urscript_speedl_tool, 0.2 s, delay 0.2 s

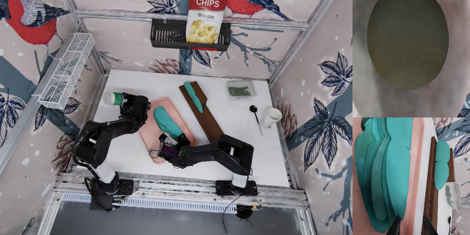R 47 910 401, 11 49 87, 43 -81 40, 24. L -267 804 569, -64 21 74, -34 78 -53, 62. Camera 969, 2 87 50, 100 -2 0

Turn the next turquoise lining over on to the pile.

speedl(in_tool([-0.007, -0.002, -0.035, 0.78, 0.08, 0.65]), a=5) # right
rq_move(189) # right
speedl(in_tool([0.036, -0.015, -0.039, 0.07, 0.14, 0.01]), a=5) # left
rq_move(198) # left
